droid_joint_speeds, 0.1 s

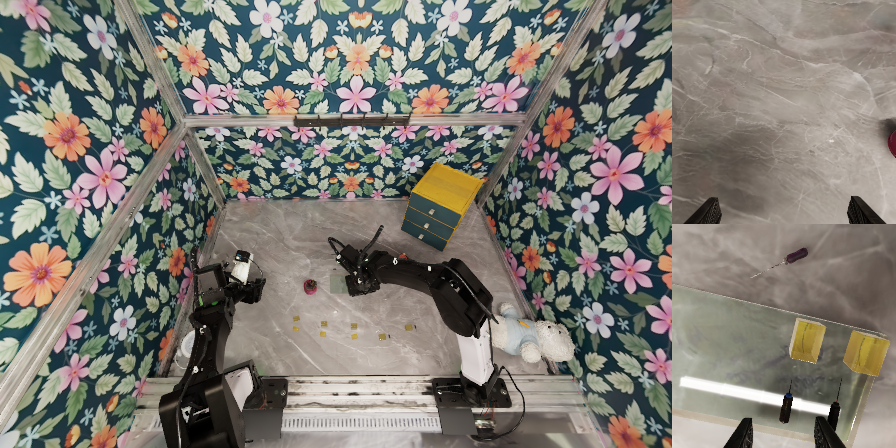R joints 47 117 81 -42 8 33, 308 -14 25, 23 5 -97, 22 -98 0, 34. L joints 19 59 30 -16 26 23, 295 329 126, 73 -20 -65, -26 -97 1, 70. Camera -113 62 906, 63 0 -78, 0 -100 -1

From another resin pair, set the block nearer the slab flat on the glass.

[0.00, -0.04, 0.05, -0.10, 0.00, 0.00, 0.63, 0.00, 0.00, 0.00, -0.05, 0.04, 0.02, 0.24]
